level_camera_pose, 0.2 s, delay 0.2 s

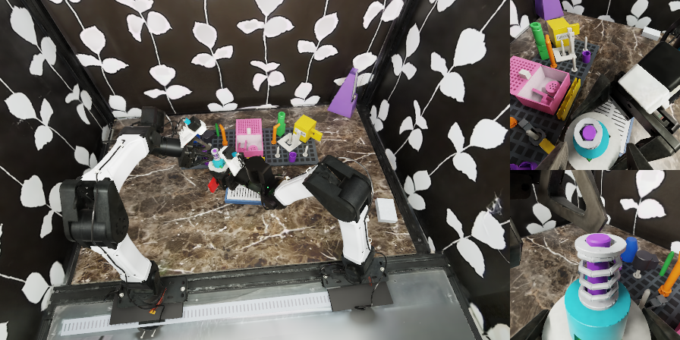R -127 747 511, -79 20 57, 59 1 81, 75. L -158 673 508, 85 49 19, 29 -14 -95, 47. Camera 880, -1 84 55, 100 1 0
R468687378421520557559501581075 L460668377585549519529486405047

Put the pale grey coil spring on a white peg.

R468687378421520557559501581034 L463671380584549521531485406045
